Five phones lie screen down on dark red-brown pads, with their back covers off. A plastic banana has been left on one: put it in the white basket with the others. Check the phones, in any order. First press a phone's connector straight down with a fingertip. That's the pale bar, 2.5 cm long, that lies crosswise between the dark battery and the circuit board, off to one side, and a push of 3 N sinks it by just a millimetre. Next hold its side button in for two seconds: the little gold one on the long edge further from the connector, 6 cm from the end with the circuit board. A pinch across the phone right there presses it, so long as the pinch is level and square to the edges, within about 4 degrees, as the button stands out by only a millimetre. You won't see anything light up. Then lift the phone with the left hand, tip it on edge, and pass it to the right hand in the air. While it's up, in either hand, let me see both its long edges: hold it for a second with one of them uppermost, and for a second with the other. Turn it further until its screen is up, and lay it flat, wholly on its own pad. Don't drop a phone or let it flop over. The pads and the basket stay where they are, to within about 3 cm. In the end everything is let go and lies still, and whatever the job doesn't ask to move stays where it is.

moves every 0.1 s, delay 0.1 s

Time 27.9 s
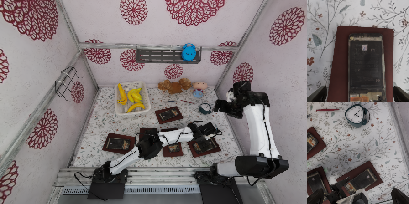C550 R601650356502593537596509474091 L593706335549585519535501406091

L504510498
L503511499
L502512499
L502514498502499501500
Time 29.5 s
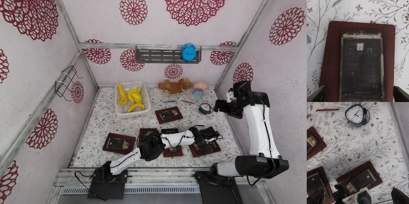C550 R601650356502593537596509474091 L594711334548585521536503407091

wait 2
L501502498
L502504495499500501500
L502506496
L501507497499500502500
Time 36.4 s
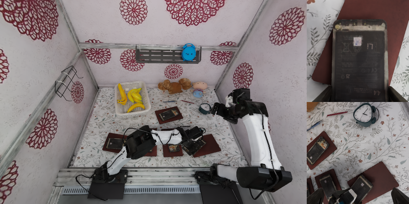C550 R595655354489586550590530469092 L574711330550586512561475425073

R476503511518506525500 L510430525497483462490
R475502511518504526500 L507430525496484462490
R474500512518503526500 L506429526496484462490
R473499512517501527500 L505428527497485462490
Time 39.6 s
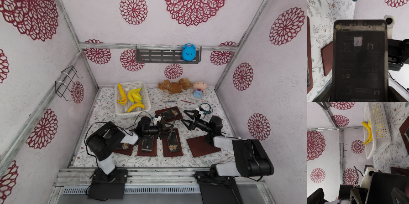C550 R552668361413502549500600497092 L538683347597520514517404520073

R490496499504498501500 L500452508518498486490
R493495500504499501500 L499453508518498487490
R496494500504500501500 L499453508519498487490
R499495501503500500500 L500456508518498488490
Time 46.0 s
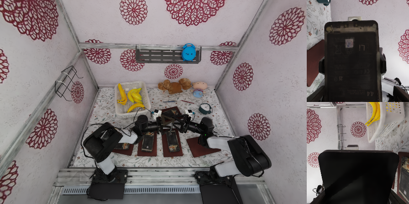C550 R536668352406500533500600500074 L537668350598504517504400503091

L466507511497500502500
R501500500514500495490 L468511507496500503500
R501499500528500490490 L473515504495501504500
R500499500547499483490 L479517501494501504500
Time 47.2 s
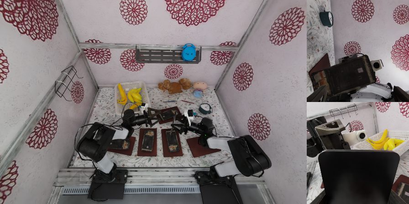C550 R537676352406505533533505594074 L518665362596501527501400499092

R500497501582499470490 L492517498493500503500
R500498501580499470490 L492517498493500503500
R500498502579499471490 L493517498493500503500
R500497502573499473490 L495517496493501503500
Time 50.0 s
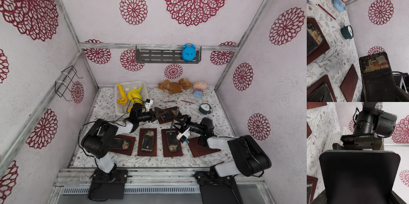C550 R539674359407505537495400501074 L525676374590525535535410474092

L513529527515500526500
L512530526515501526500
R505503499496503499490 L511532525514503527500
R510506498494506498490 L511531524513504527500
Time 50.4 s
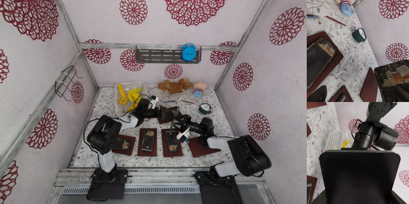C550 R539674359407505537495400501074 L530681381584539539553426459092

R518512495489510496490 L511531523513505527500
R525521494485515493490 L511531521512506527500
R529531494481517491490 L510532520511508527500
R529536495479517490490 L509532520511509527500
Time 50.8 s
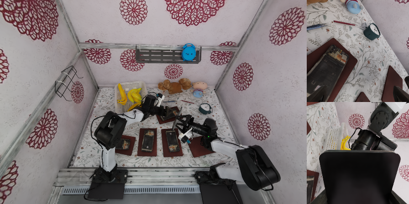C550 R545672357412509546494400506074 L535686388576552539564447445092

R529541495477517488490 L508532519510510527500
R529544494476516488490 L507533517510510527500
R529545492476516487490 L507534516509512527500
R530544492476516487490 L506535515508513527500
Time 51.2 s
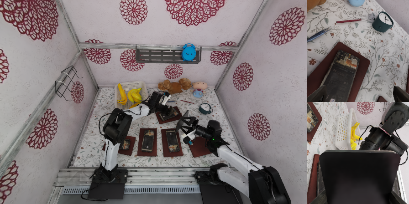C550 R553676355420521556489403520074 L539690393569562538567466434092

R531543491476516486490 L505535515507513526500
R532539491477516485490 L504536514506513526500
R533535490477515484490 L502535510504512524500
R533533489477515483490 L501534508502511522500
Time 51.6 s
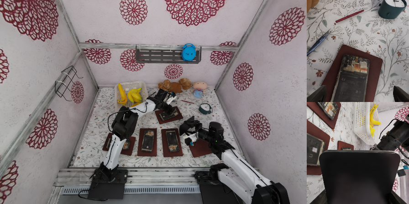C550 R563685351435544562482412543074 L544697399558573536561490421092

R534534487477514483490 L498532504501509519500
R535535485476514482490 L497530503500508516500
R536536484476513482490 L496529501499506514500
R535534484476512482490 L497526502498505512500
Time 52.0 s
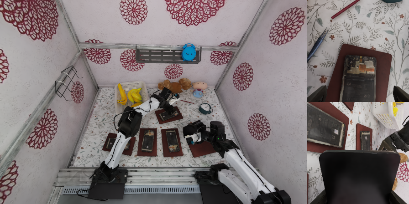C550 R573690348453565560477425562074 L545701401551579532553500415092

R534534483475511482490 L498525501498504510500
R534533482475510482490 L498524501498503509500
R534534480474509482490 L498525500497502508500
R534533479474508482490 L498525500497501507500
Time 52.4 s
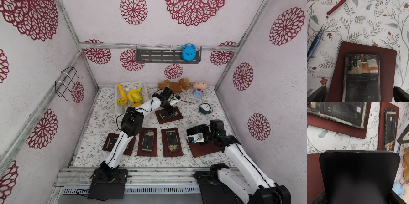C550 R582697344472583548475445579074 L545704401548582530549503413092

R530530479476506484490 L498522500497500505500
R527527480478504485490 L497519499498499504500
R523525480480503487490 L498516500498499504500
R519522481481502489490 L498515500498499503500
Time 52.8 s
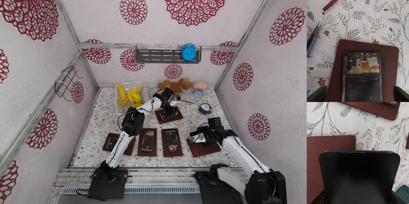C550 R590703341487593533474465590074 L545706401547584529548504412092

R516519482484501491490 L498515500498499503500
R513517483485501493490 L499515500498499503500
R511515483486500494490 L499514500498499503500
R510515484487500495490 L499510500
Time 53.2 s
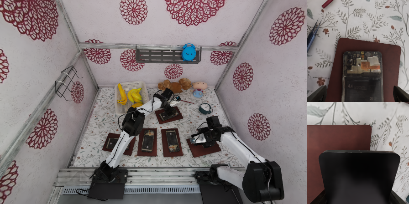C550 R593706339494597524473476593074 L544709401545585528548504412092

R508514484487500496490 L499503500
R508514483488500496490 L500497501
R506514483487499497490 L501496501
R506514483487499497490 L501497501
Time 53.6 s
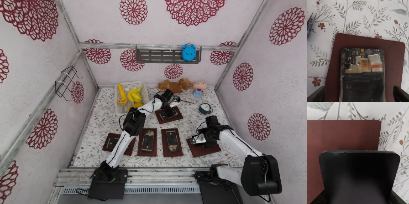C550 R595708338497598519473481595074 L544710401544586528548504412092

R505512484489499498490
R504509484490499498490
R503507485492499499490
R503507485492499499490
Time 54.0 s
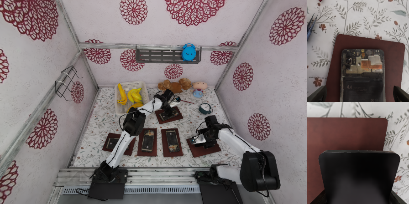C550 R595709338498599516473484595074 L544710401544586528548504412092

R503507485492499499490
R503507485492499499490
R502506486493499499490
R502504489494499499490
R501503492496500499490
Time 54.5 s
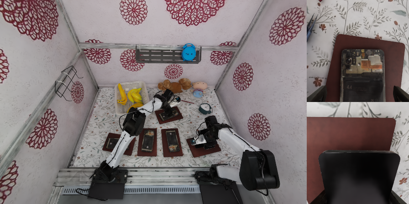C550 R596710336498599511472489595074 L544710401544586528548504412092

R501502495
hold
hold
hold
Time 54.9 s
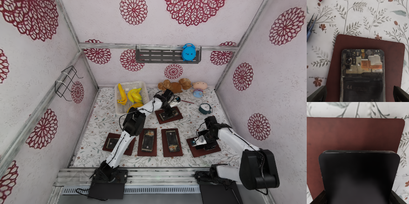C550 R596711335499600509472491596074 L544710401544586528548504413092

hold
R498502502499500500490 L503500500
R496504503498500500490 L507502500499501500500
R497507501496500500490 L506504500
R498507501496500500490 L504508499498500501500
R498507501496500500490 L499516496496500503500
R498507500496500500490 L497520496496500503500
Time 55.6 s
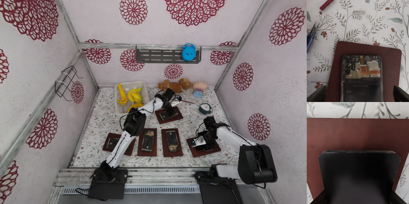C550 R596714333500600502472498596074 L546709401545585529548504412092

R498507500496500500490 L497520497496500503500
R498506500 L496519496496500503500
R498505500498500500490 L496519496496500503500
R498505500498500500490 L496519496496500503500
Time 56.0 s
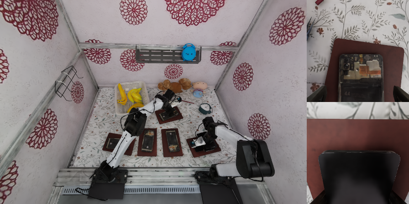C550 R596716332500600497472503596074 L546711401544586527548504412092

R498505500 L496520496496500503500
R498505500 L496520496496500503500
R498505500 L496518496496500503500
R498505500 L496516496497500503500
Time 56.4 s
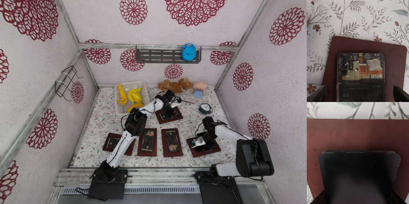C550 R596716332500600496472504596074 L546714401543586526548503412092

R498504500499500500520 L496513497497500502500
R498505500499500500520 L497512497497500502500
R498505500499500500518 L497512497497500502500
R496506507 L497512497497500502500
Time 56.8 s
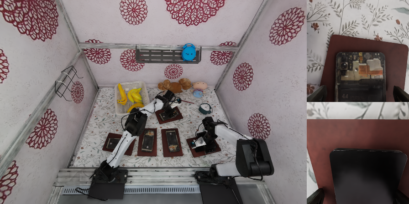C550 R597715330501600492473508596091 L546714401543587526548503412092

R497506507503500501500 L497510497
R497506507503500502500 L498506498
R496506507503500502500
R496505508503500502500
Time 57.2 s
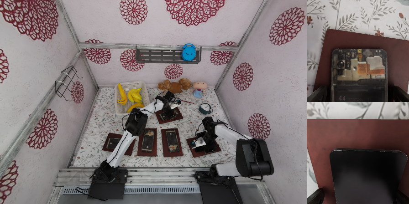C550 R597715330501600492473508596091 L545717400541588524548501412092

R496497512508500502500
R496490517513499503500
R495479522519499503500
R495470523523499504500
R496477512515500503500
R497482504508500502500
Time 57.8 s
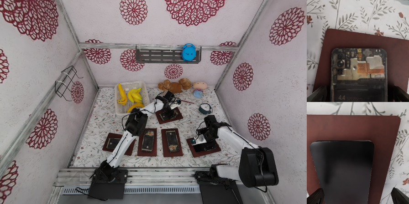C550 R596708337500599514473486595091 L545717400541588524548501412092

R497485499
R498483496498499501500
R498479495497499501500
R498483491494500501500
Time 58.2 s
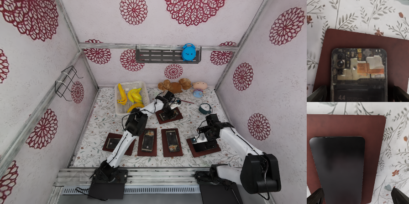C550 R596704338500599515473486595091 L545717400541588524548501412092

R499487487491500501500
R499491485490500501500
R499493486490499501500
R499494486490499501500
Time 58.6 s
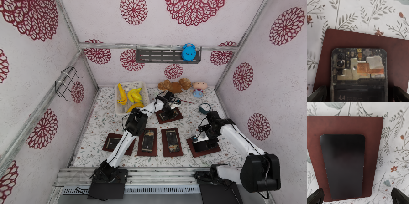C550 R596700336500600508473493596091 L545717400541588524548501412092

R499493487491499501500
R499493487491499501500
R499493487491499501500
R498495489493499501500
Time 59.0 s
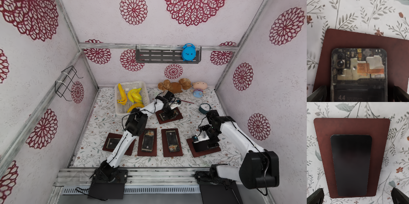C550 R596698334501600501472499596091 L545717400541588524548501412092

R498497491495499501500
R498498492496499501500
R498498494497500501500
R499498495
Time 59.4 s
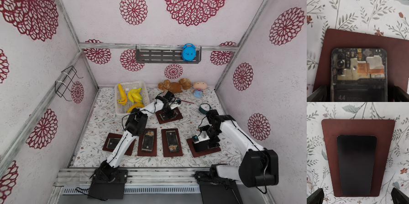C550 R597698333501600497472503596091 L545717400541588524548501412092

R499498496
R499498497
R498498498
R498499499
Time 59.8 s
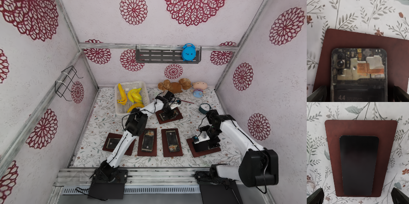C550 R596697332501600496472504596091 L545717400541588524548501412092

hold
hold
hold
hold
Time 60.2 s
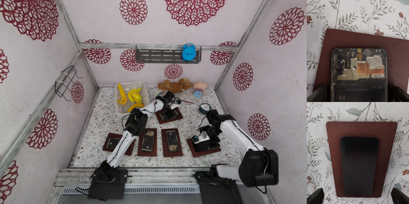C550 R596697332500600496472504596091 L545717400541588524548501412092

L500499500500500500460
L500498500500500500460
L500498500500500500460
L500498499500500500460
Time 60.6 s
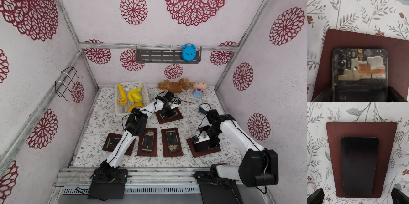C550 R596697332500600496472504596091 L545717400541588524548502412073

R499499501502504502500 L500498499500500500460
R497498502504508504500 L499498500500500500460
R494496504506514507500 L500499499
R493495505508520510500 L500498499
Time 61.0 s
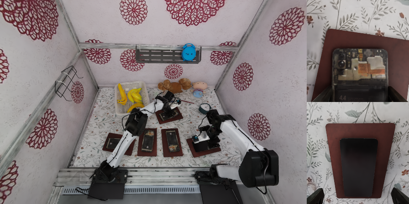C550 R595696332497600498476502597091 L545717400541588524548502412073

R491496506508523512500 L500499499
R490497506507525513500 L499499500
R489497507507525515500 L499499500
R489497508507525516500
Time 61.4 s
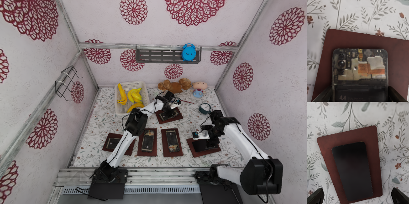C550 R592695332487599507499493600091 L545717400541588524548502412073

R488496509506525517500
R487495510506525517500
R487495511505524518500
R487495511505524519500
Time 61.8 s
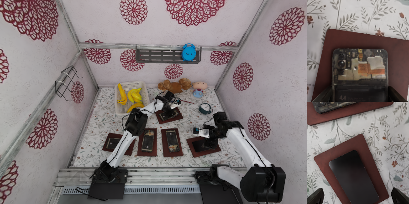C550 R589694332475596515523491597091 L545717400541588524548502412073

R487494511505524521500
R487493512504523521500
R486492513504522522500
R486491514503521523500
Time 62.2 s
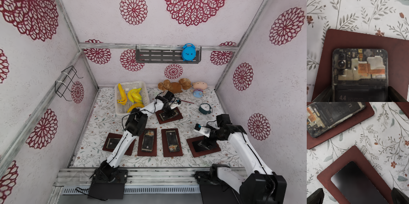C550 R584693333463590524546495589091 L545717400541588524548502412073

R486491513503520524500
R486490513503520524500
R485489514502519525500
R485488515501518526500
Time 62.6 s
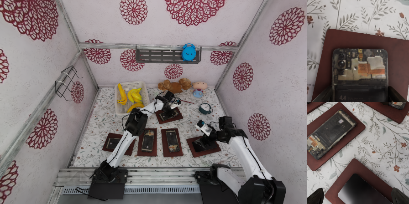C550 R580692334451581532562507578091 L545717400541588524548502412073

R486487516500517526500
R486487515500516527500
R485486514500514527500 L501492500501500499490
R485484514500513528500 L502486501502500498490
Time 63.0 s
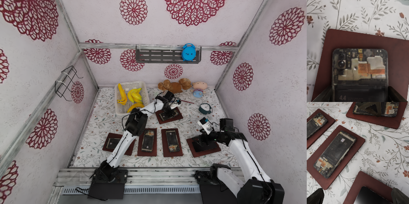C550 R575690336439569538571526566091 L545717400541588524548502412073

R485483515499511528500 L502475502504500497490
R485482515498510528500 L503465503506500496490
R485482515497509528500 L501456502505499495490
R485482515496507528500 L501448503505499494490
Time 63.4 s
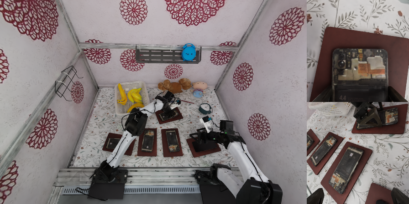C550 R569687339428555542568548555091 L544716399541588523548501412073

R485482514495505528500 L502445498501495487490
R484481514494504528500 L502447492498491482490
R484481513494502528500 L502451488494487477490
R483479513493500527500 L504452493494485474490
